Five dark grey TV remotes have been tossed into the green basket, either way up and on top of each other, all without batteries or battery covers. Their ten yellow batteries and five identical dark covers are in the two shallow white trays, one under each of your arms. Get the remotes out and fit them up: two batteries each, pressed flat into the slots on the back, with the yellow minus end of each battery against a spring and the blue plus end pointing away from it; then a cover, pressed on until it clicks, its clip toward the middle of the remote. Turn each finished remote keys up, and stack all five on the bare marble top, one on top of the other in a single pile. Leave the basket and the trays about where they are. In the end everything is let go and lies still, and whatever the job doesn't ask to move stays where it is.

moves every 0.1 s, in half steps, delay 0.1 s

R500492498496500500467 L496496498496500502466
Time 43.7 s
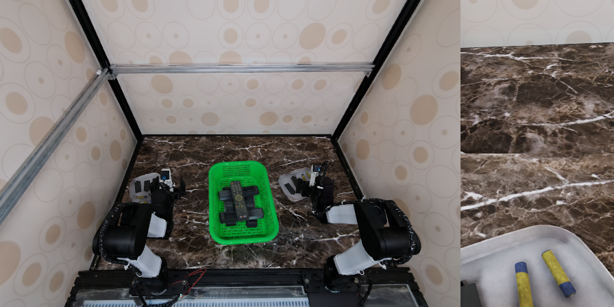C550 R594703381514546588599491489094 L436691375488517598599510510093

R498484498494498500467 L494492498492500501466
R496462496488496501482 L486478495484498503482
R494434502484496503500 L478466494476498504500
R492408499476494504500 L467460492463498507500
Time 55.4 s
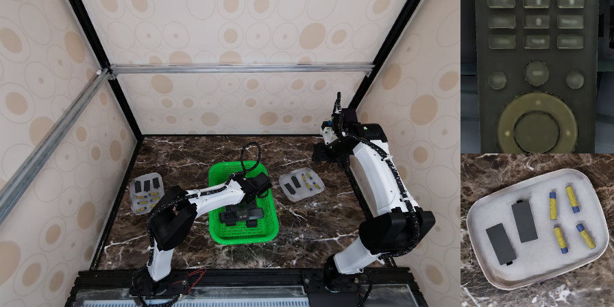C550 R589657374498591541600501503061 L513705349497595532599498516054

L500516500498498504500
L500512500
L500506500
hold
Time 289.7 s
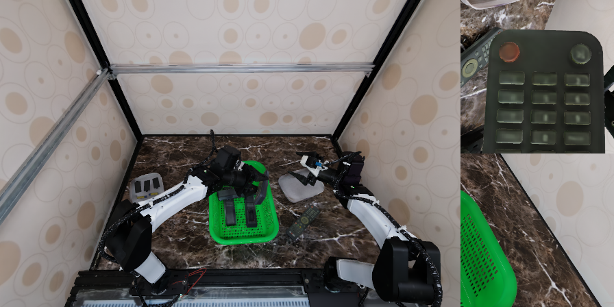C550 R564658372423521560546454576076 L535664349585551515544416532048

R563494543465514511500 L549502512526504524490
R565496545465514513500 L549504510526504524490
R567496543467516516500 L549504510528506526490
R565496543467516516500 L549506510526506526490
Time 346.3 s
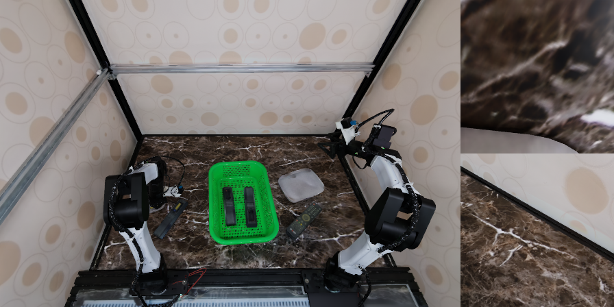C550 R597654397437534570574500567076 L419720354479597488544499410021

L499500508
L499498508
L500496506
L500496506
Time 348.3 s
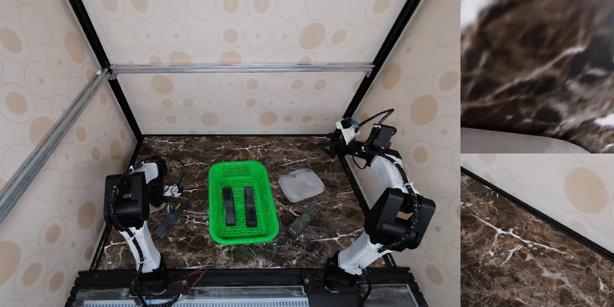C550 R597654397437534570574500567076 L419719356479597490544500410009

L500470494
L503460490
L503448490500498498492
L513438493506494496492
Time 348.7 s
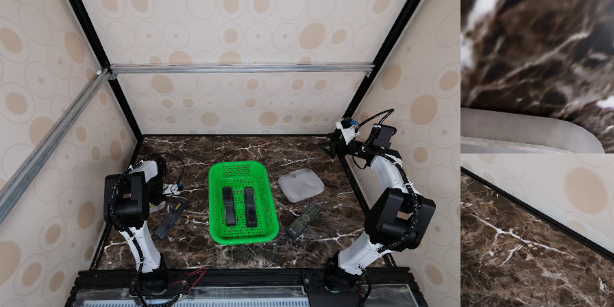C550 R597654397437534570574500567076 L419716356479597488544499410009

L521432491510488497492
L539440491517478493492
L553450490521468488492
L569462493525462482492
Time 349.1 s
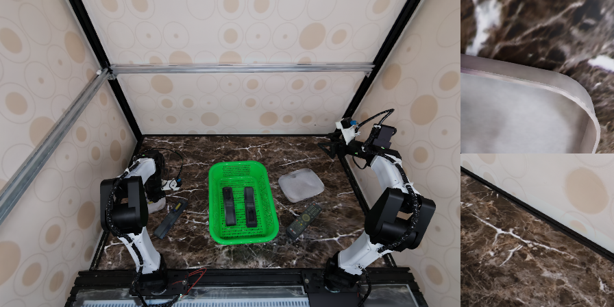C550 R597654397437534570574500567076 L421708357480598495550505414009

L577472490526456478492
L579480488526454476492
L579482494526452474492
L578480500526452472492
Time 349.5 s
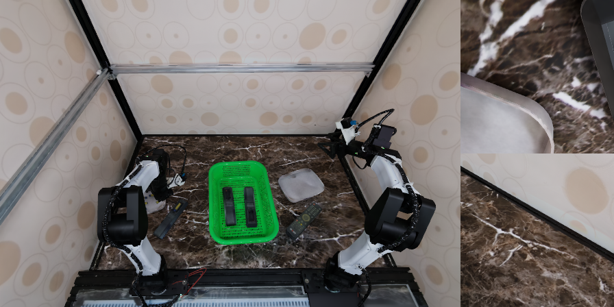C550 R597654397437534570574500567076 L432704356489599503566510425009

L574480501526452470492
L556486502520462475492
L550492502518466477492
L546498503516470477492
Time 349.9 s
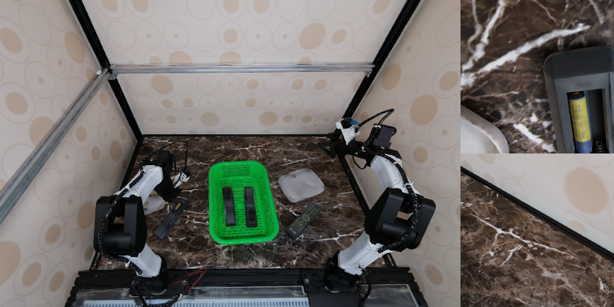C550 R597654397437534570574500567076 L440703356497599511579509439009

L546500501514476479492
L538502503511480483492
L530504504511484485492
L526508504511486487492
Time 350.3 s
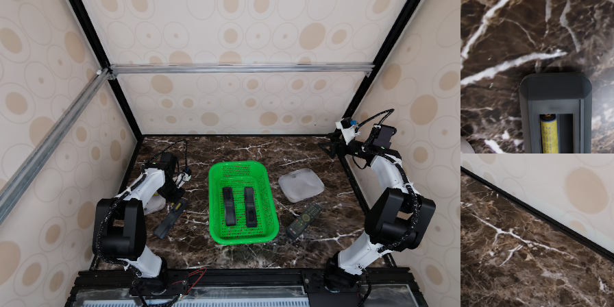C550 R597654397437534570574500567076 L444704355503599514585505447009

L522506502509490489492
L520506503509494491492
L516506505509496493492
L514508501506496494492
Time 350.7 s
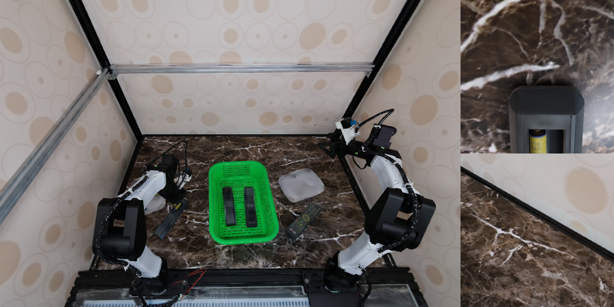C550 R597654397437534570574500567076 L446706355504599515587504450009

L512504501506498494492
L512500501506498494492
L512498499504498494492
L510498499504498494492
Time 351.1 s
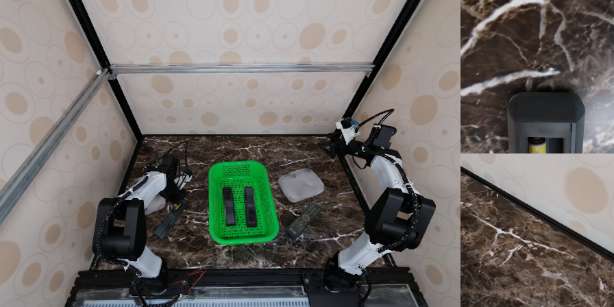C550 R597654397437534570574500567076 L446707356505599516587504451009

L510498497504498494492
L510496499
L508494501
L504494504
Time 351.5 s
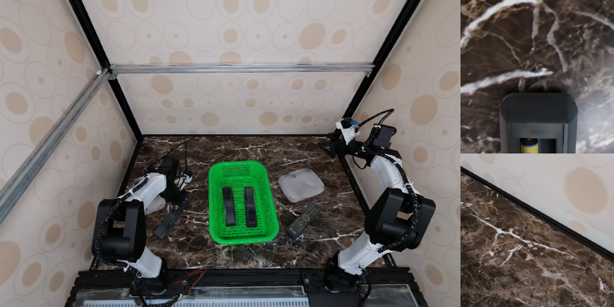C550 R597654397437534570574500567076 L447707355507598518587503451009

L500498502
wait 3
L500508498498500502492
L502514500496500502492
L502518500
L500520500494500502492
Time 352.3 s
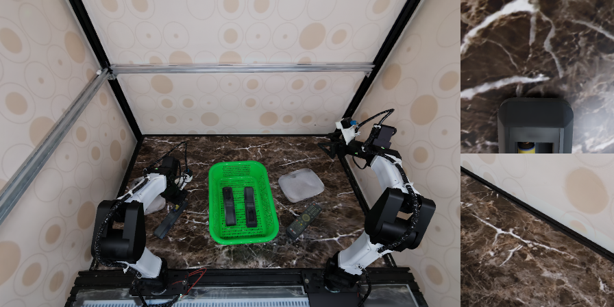C550 R597654397437534570574500567076 L448707356507598519587503452009

L500530500490500503492
L498536498488500503492
L498532498490500503492
L498526500492500501492
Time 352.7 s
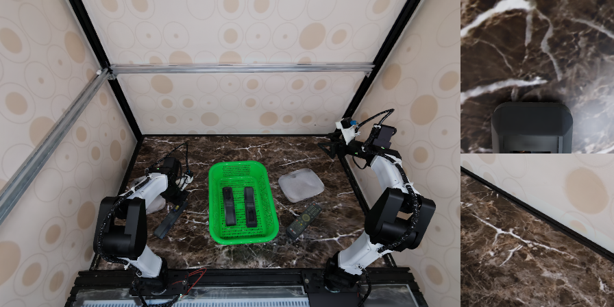C550 R597654397437534570574500567076 L448710355507599515588501452009

L498526500492500501492
L498528498492500503492
L496526494490500503492
L495522490490500503492
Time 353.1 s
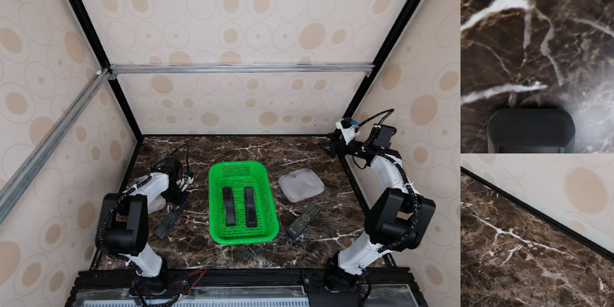C550 R597654397437534570574500567076 L448712356507599514588501452009

L493520487490500503492
L493518487490500503492
L493518487490500503491
L495516490490500503491
L495516490490500503491
L495516490492500503491
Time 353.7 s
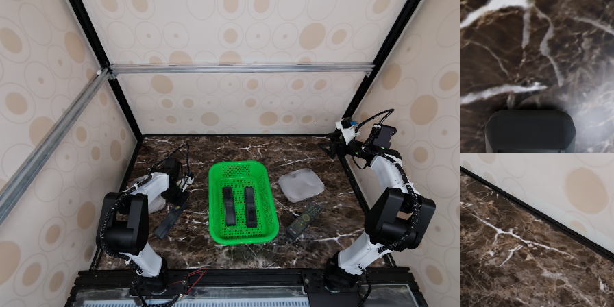C550 R597654397437534570574500567076 L448712355507599513588500452009

L495514492492500503491
L495512492494500502491
L494508494
L496502498
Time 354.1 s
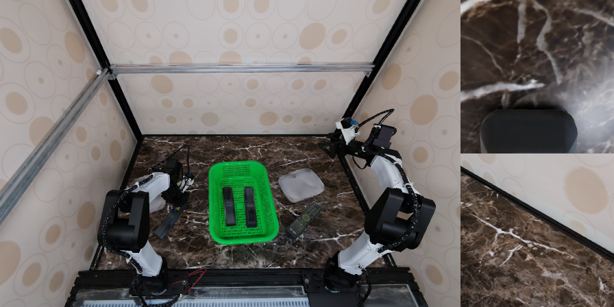C550 R597654397437534570574500567076 L448714355507599510588499452009

hold
hold
hold
hold
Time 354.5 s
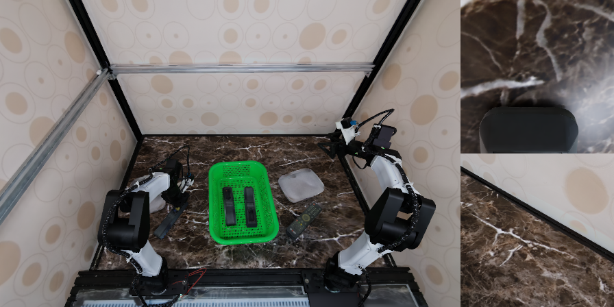C550 R597654397437534570574500567076 L447714354506599510588499452009

hold
L498500500500500500514
L500500500500500500508
L500500500500500500506
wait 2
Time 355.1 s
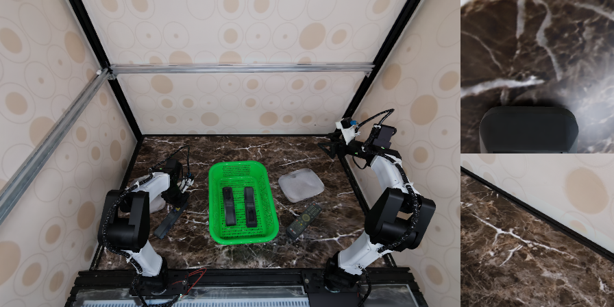C550 R597654397437534570574500567076 L447714354506599510588499452017

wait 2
L500484500
L500466500
L502466502490500505500
L501466510481498513500
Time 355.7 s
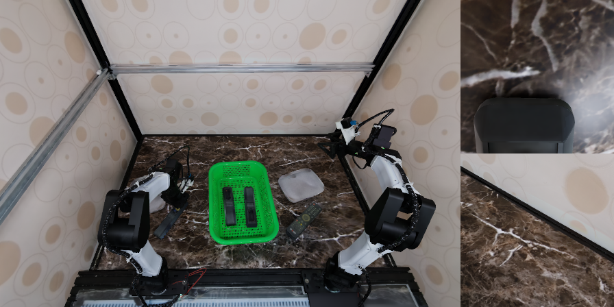C550 R597654397437534570574500567076 L447713353506600507588498452017

L503476510470498520500
L502492496460498523500
L501494482458498527500
L497490480458498529500
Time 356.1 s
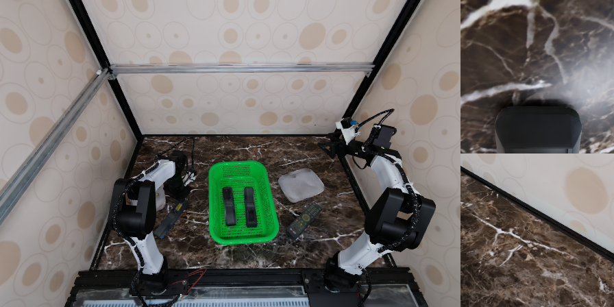C550 R597654397437534570574500567076 L448711357497600492587499451017

L495490480468498522500
L493496479479496514500
L492502477485496509491
L495506484489496507491
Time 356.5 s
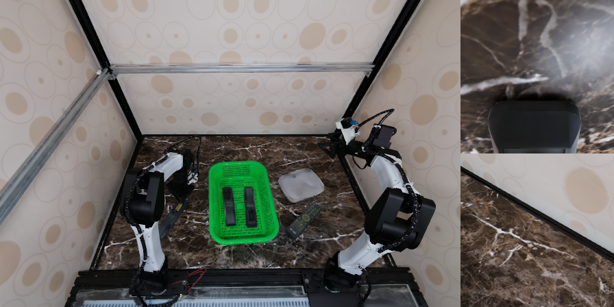C550 R597654397437534570574500567076 L448711356489597480587500450013

L499514490490496505495
L500516494492496505500
L500512496494496504500
L502508498
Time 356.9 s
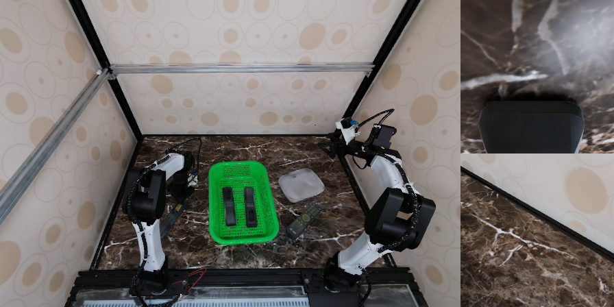C550 R597654397437534570574500567076 L447713355488596476587499451006

L500514496496498504500
L501522492494496504500
L497528484490496503500
L495536480488496503500
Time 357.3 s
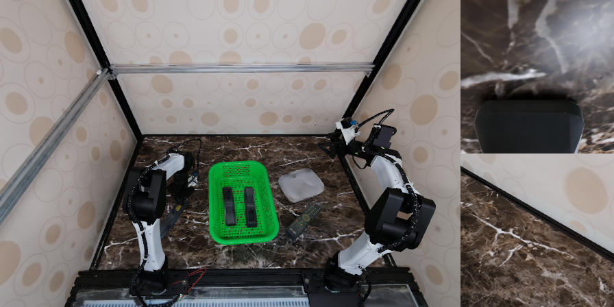C550 R597654397437534570574500567076 L447714354487596475587499451006

L494540471484496505500
L495546464480498505500
L493544455477498506500
L490542449473498508500
L488540445471498508500
L486536441469498508500
L490524451477498506500
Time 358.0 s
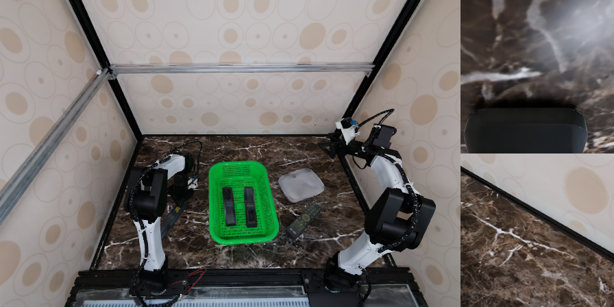C550 R597654397437534570574500567076 L447716352486595471587498451006

L489524453477498506500
L491524455477498506500
L491524455477498506500
L499518482492498503500
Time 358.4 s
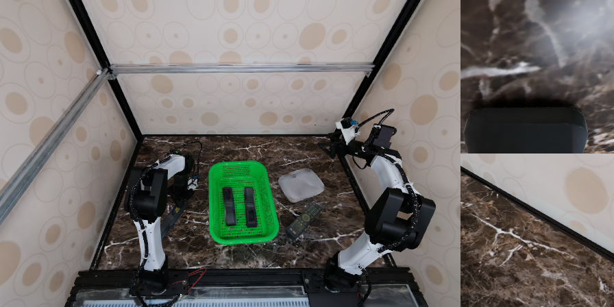C550 R597654397437534570574500567076 L446716351486594470587498451006

L507510509504498500500
L511492517510498499500
L512476527514498497500
L510470525518498495500
L508464525521496493500
L503454512525498492500
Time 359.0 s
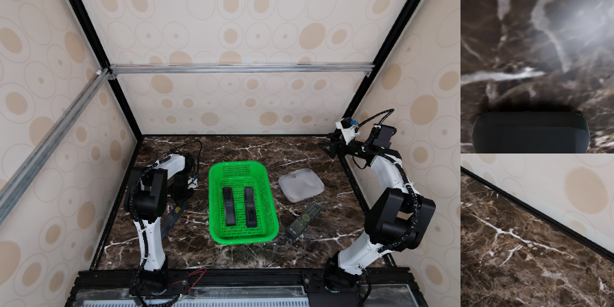C550 R597654397437534570574500567076 L447715353486595473587499451006

L498448502527498488500
L495456492525498486500
L493466489521498488500
L496478494519500487500
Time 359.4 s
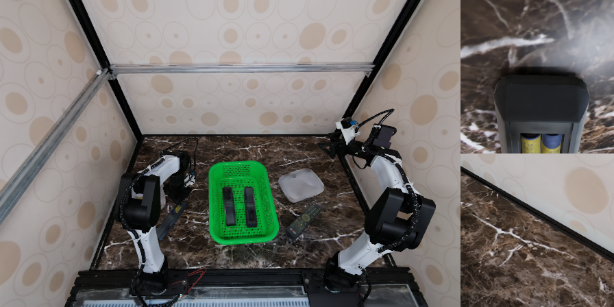C550 R597654397437534570574500567076 L445709352490598484588501452006

L500482494517502489500
L502484498515502491500
L500482500517502491500
L500482498517502491500
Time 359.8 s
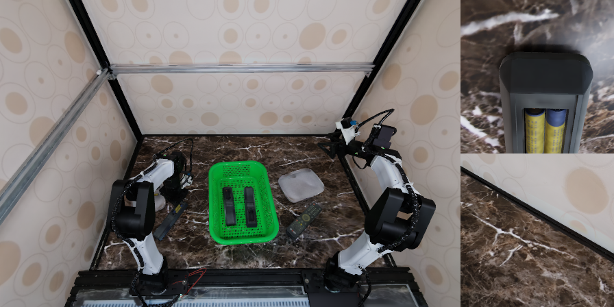C550 R597654397437534570574500567076 L444708351493599489587501452006

L500484498513500491500
L504484502511500493500
L508488507508500495500
L508490505506502494500
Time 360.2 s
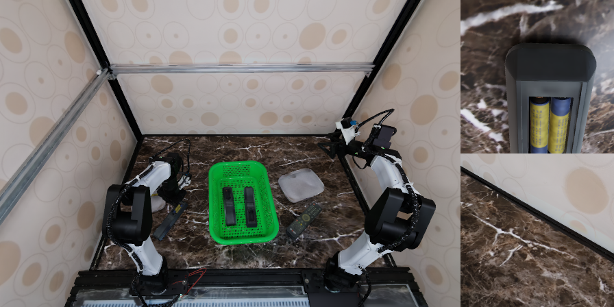C550 R597654397437534570574500567076 L443707350495600492588501452006

L508490503506500494500
L508490503506500496500
L506490502506500496500
L504492502
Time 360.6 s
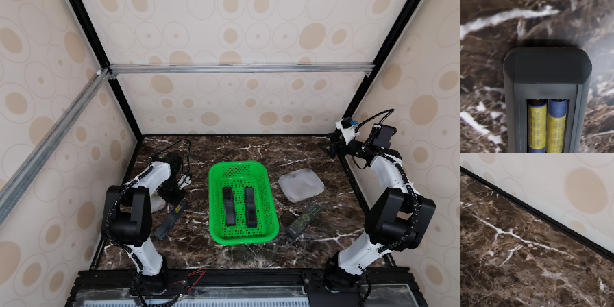C550 R597654397437534570574500567076 L443706350496600494587501451006

L504498500
hold
hold
hold
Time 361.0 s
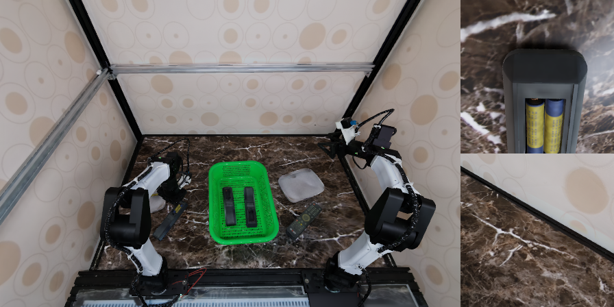C550 R597654397437534570574500567076 L444706350497600495587500451006

hold
L500508500510502499500
L498518498520502495500
L500526498518502495500
L499528510516502495500
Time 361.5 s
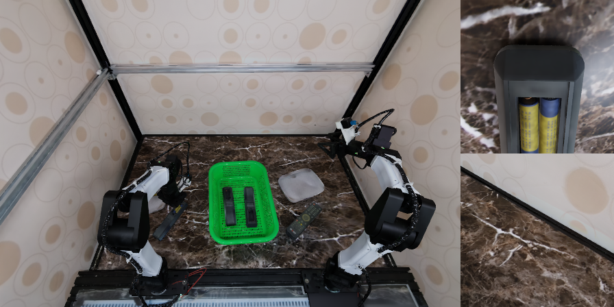C550 R597654397437534570574500567076 L444709347498600499587501451006

L500532522508502497500
L499538518500502498500
L499536514
L500536506492502499500
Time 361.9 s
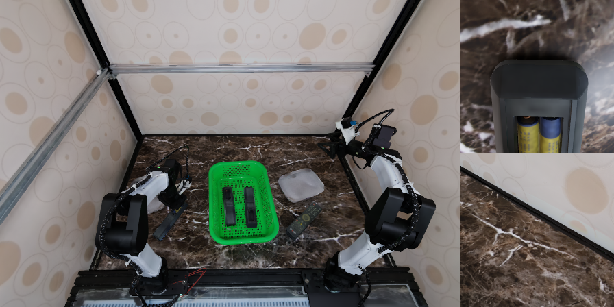C550 R597654397437534570574500567076 L444712350500600503587502450006

L498530504494500500500
L498524502494500502500
L496528494490500501500
L497532488488500501500
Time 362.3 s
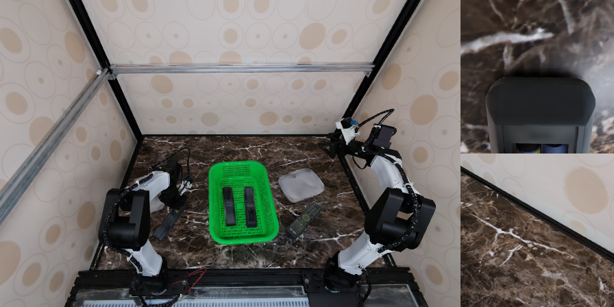C550 R597654397437534570574500567076 L444715350500600501587501450006

L497536484486500501500
L497530486488500501500
L497530484486500501500
L497536480484500501500
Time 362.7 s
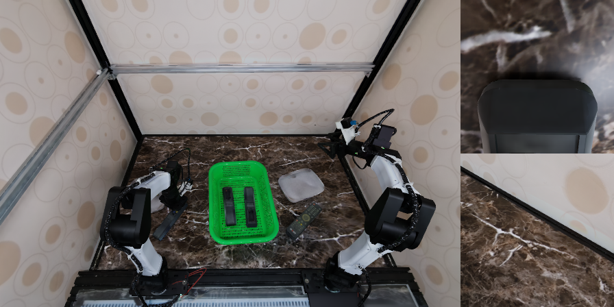C550 R597654397437534570574500567076 L444716349500600499587500450006

L496540476482500501500
L496544472480500503500
L496546472478500502500
L496546472478500502500
L496546472480500503500
L496546472480500501500
L496546472482500501500
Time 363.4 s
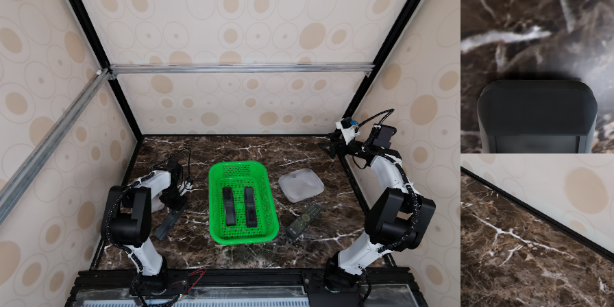C550 R597654397437534570574500567076 L444716349499600498587500450006

L496546472482500501500
L496546472482500501500
L496546472482500501500
L496546472482500501500
L498528478486500501500
L499512484490500501500
L499496492494500502500
L500480498498500500500
L500476498
L500470500
L500460506
L498452506
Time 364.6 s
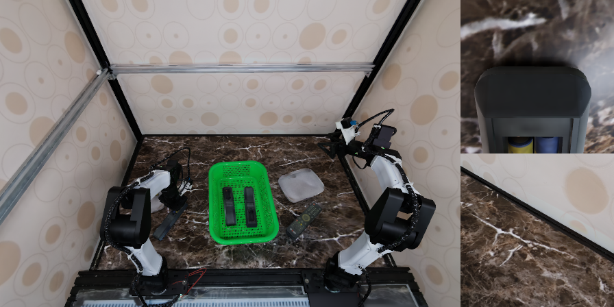C550 R597654397437534570574500567076 L444714349499600497587499450006

L485444513502494500500
L475442518502488500500
L452450531500476500534
L439460540500468500534
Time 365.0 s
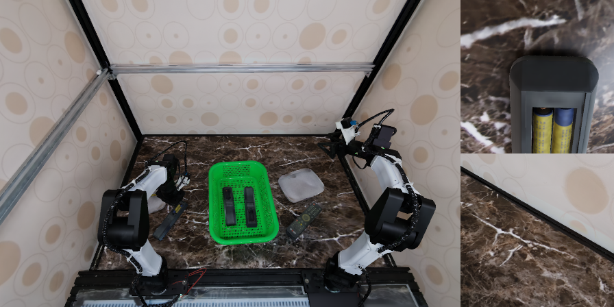C550 R597654397437534570574500567076 L441706352500600500589500454021

L450476530498472500519
L448494530494470500500
L446502532492468499500
L443500538494468500500
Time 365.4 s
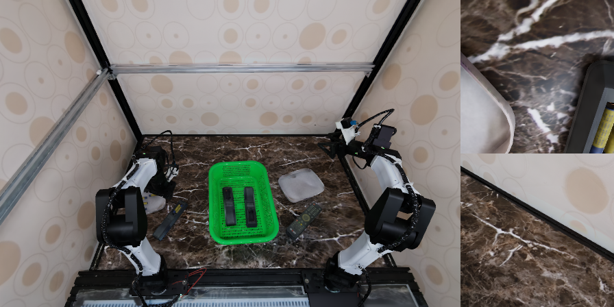C550 R597654397437534570574500567076 L432702358500600502595501468039

L435496545498464500500
L433494545498462500500
L439496542498464500500
L437498543496462500500
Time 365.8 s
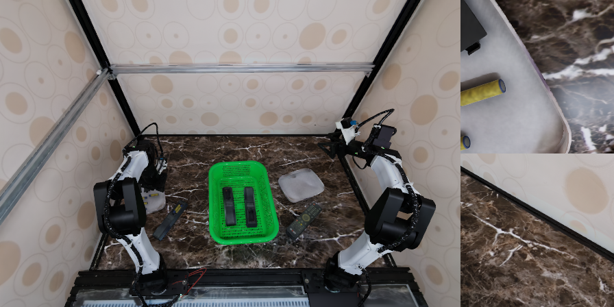C550 R597654397437534570574500567076 L421700366499600504599502486039

L437500541496460498500
L439500540496464498500
L443506536496466498500
L452510529494470498500
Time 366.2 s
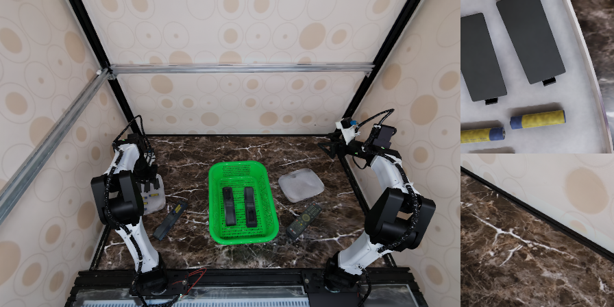C550 R597654397437534570574500567076 L411699373498600505600501503039

L460512527494472498500
L466514520494476498500
L473518514494480498500
L477520512496482498500
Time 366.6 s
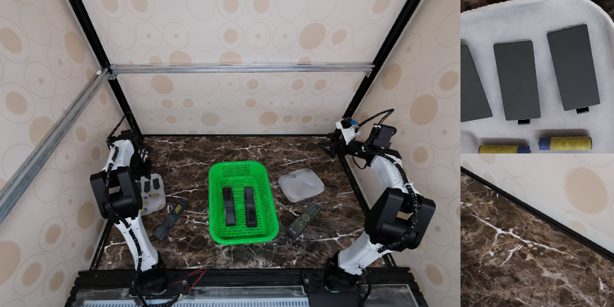C550 R597654397437534570574500567076 L405699377498600505599501514039

L479522511496484500500
L481522513496486500500
L481518515496488500500
L483522513498490500500
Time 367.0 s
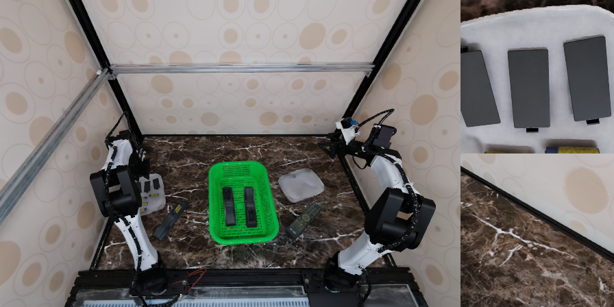C550 R597654397437534570574500567076 L404700379498600505598501519039

L485526507496492500500
L490526503496494500500
L492524503496494500500
L492524503496496500500
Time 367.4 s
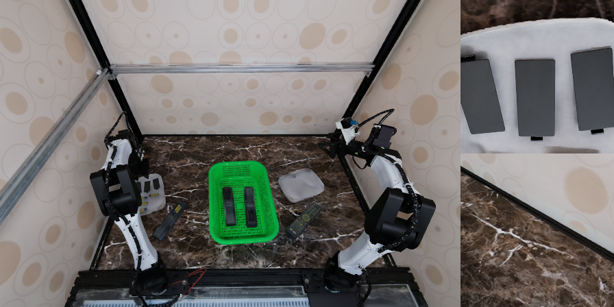C550 R597654397437534570574500567076 L403701379498600505598501520039

L492524501496496500500
L494524502496496500500
L494524502494496500500
L494522500494496500500
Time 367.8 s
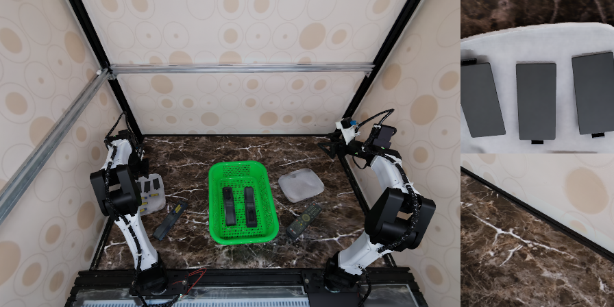C550 R597654397437534570574500567076 L402702380498600505598501521039

L496514500
L496500502
L496492504
L498490504
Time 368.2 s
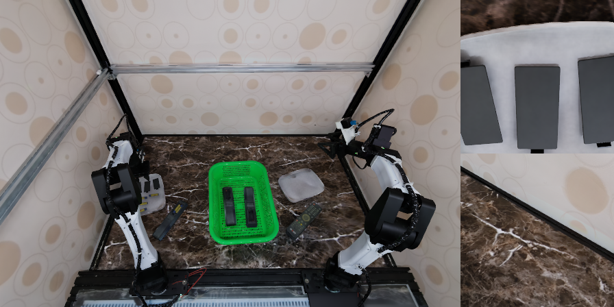C550 R597654397437534570574500567076 L402705379499600502597500522039

L498490504
L500492502
L500496500
hold
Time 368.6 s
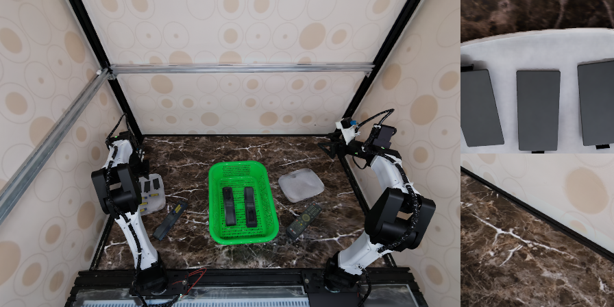C550 R597654397437534570574500567076 L402704380499600503597500522039

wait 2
L500512496
L500524496
L498546496
L498560494
L496562496
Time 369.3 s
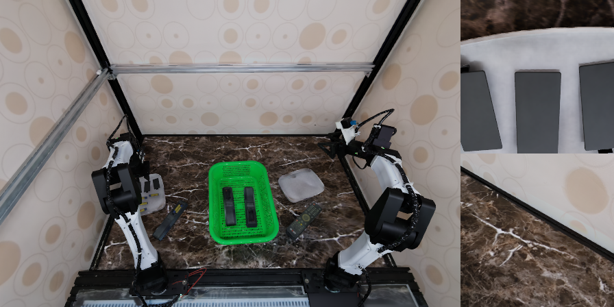C550 R597654397437534570574500567076 L402708379499600503597500522039

L496556500500500500500
L496552502498500500500
L496550502
L498546496494500498500
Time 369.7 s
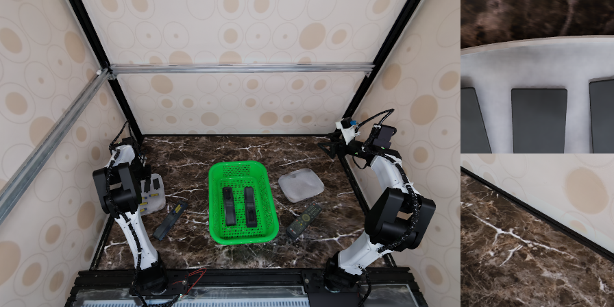C550 R597654397437534570574500567076 L402713380499600503597500523039

L500540494
L501536492
L500536494
L501538492494500498500
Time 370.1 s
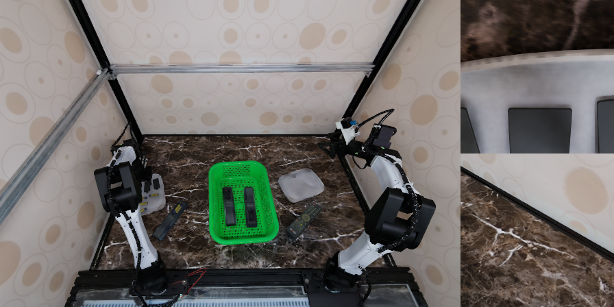C550 R597654397437534570574500567076 L402716380499600502597500523039

L501538492494500498500
L501534490494500498500
L501526492
L501520492
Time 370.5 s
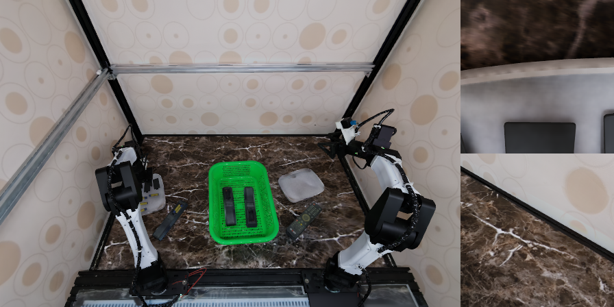C550 R597654397437534570574500567076 L402718380500600501597500523039

L501520492
L501520492
L501518492
L502514494
